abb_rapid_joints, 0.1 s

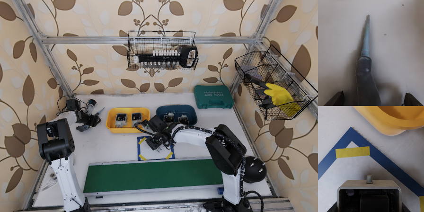R joints 43 114 75 -25 2 3, 342 6 52, 35 28 -89, 64 -77 0, 59. L joints 13 133 95 -23 24 34, 545 362 19, 53 -29 -80, -47 -88 1, 70. Camera -107 30 867, 65 -7 -76, -9 -100 2
T_ROB_R: MoveAbsJ [43.0,113.5,75.2,-25.5,2.1,2.7], vmax, fine, tool0;
T_ROB_R: g_MoveTo 58.9;
T_ROB_L: MoveAbsJ [13.4,133.3,95.5,-23.1,23.7,34.3], vmax, fine, tool0;
T_ROB_L: g_MoveTo 69.6;

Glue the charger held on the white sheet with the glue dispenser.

T_ROB_R: MoveAbsJ [43.0,116.3,72.2,-21.6,2.0,2.8], vmax, fine, tool0;
T_ROB_R: g_MoveTo 18.4;
T_ROB_L: g_MoveTo 68.2;
